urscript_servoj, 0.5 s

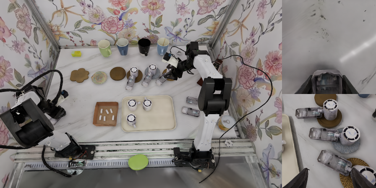R joints 5 121 102 -54 -41 -65, 456 -159 127, 17 67 -73, 97 -25 0, 71. L joints 41 85 45 -47 13 71, 203 436 30, 20 -13 -97, -49 -87 2, 43. Camera -137 -41 878, 50 3 -87, 7 -100 0
servoj([0.0830, 2.1148, 1.7765, -0.9347, -0.7165, -1.1298]) # right
rq_move(66) # right
servoj([0.7147, 1.4886, 0.7930, -0.8195, 0.2248, 1.2367]) # left
rq_move(141) # left

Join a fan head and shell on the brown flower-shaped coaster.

servoj([0.1594, 1.9146, 1.4266, -0.7322, -0.7520, -1.0830]) # right
rq_move(64) # right
servoj([0.5674, 1.3675, 0.8117, -0.9121, 0.2140, 1.0848]) # left
rq_move(255) # left
